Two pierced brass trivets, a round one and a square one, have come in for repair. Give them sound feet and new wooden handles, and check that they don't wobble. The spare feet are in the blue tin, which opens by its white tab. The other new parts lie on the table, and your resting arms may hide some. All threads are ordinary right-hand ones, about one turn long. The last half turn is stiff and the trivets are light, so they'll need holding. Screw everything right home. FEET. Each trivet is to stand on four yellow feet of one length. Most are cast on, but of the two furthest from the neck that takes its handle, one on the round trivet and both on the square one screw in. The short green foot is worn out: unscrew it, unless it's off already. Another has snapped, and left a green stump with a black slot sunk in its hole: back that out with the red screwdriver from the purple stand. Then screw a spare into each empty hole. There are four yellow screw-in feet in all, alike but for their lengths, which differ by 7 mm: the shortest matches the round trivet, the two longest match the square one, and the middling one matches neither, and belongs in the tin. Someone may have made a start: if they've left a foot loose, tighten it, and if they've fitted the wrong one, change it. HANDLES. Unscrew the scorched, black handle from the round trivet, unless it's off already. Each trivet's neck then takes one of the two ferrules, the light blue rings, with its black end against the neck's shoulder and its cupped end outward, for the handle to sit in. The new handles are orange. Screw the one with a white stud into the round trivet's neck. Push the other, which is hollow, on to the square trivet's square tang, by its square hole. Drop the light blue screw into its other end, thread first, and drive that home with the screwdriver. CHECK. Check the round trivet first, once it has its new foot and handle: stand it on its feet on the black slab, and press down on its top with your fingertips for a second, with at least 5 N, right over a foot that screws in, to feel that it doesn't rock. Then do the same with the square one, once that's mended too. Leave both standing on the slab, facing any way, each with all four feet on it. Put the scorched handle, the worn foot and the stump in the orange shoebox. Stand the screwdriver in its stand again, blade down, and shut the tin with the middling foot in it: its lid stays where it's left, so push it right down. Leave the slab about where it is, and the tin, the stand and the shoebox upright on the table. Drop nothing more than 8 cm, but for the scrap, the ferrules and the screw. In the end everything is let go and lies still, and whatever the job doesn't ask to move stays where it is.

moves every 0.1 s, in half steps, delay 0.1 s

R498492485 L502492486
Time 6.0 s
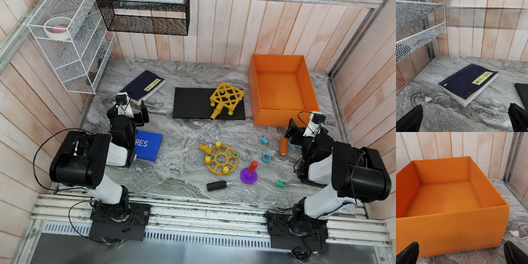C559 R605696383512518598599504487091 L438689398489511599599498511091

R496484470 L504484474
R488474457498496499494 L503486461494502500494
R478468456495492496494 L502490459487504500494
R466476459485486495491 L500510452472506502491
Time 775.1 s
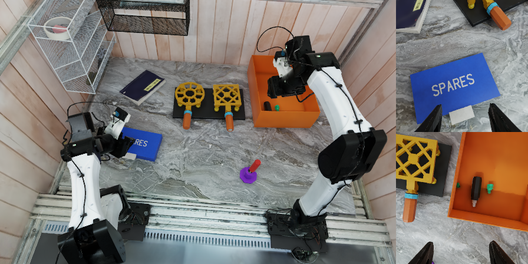C559 R573668394494591541598499518060 L442688359535571561587501450049

R499486489505496504500
R499486489503498503500
R500486492
R501490496
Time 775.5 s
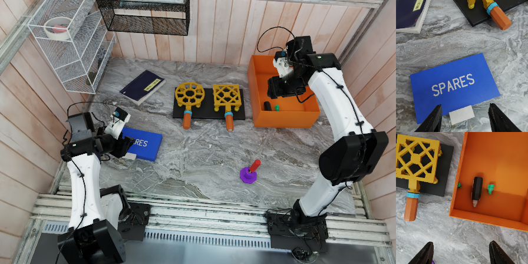C559 R573666393492590542598500519060 L442688359535571561587501450049

hold
hold
hold
hold
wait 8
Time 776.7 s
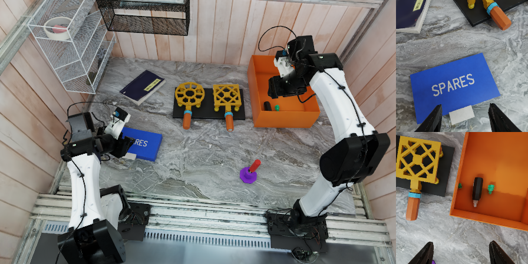C559 R573666393492590542598500519060 L442688359535571561587501450049

hold
hold
hold
hold
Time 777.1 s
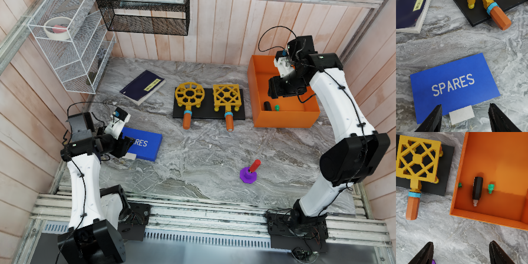C559 R573666392492591542598500519060 L442688359535571561587501450049

done
